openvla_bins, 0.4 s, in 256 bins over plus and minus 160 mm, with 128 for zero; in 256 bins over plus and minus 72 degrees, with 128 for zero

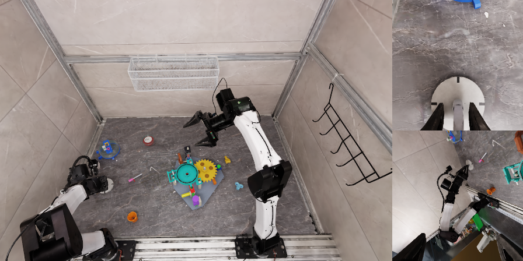R -15 18 719, -88 40 26, 48 79 38, 88. L -459 260 902, -10 18 98, 97 -18 13, 28. Camera 896, -1 -64 -77

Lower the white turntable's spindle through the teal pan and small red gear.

128 128 128 128 128 128 246 129 128 128 128 128 128 0
